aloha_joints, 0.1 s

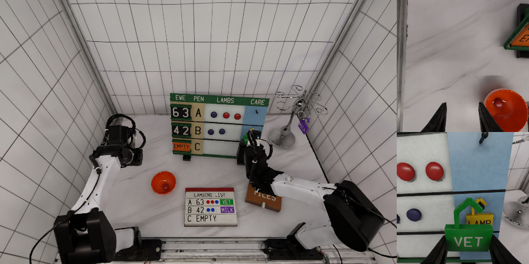R joints 37 81 37 26 41 14, 379 -159 200, 97 -9 -24, -10 -99 -3, 51. L joints 6 73 60 -47 3 5, 316 327 175, 50 -1 -87, -1 -100 0, 39. Camera -142 57 885, 65 0 -76, 0 -100 -1
[0.097, 1.272, 1.046, -0.813, 0.052, 0.092, 0.41, 0.643, 1.422, 0.652, 0.462, 0.712, 0.240, 0.55]

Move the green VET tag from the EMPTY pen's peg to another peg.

[0.097, 1.272, 1.046, -0.813, 0.052, 0.092, 0.40, 0.608, 1.401, 0.937, 0.071, 0.679, 0.237, 0.43]
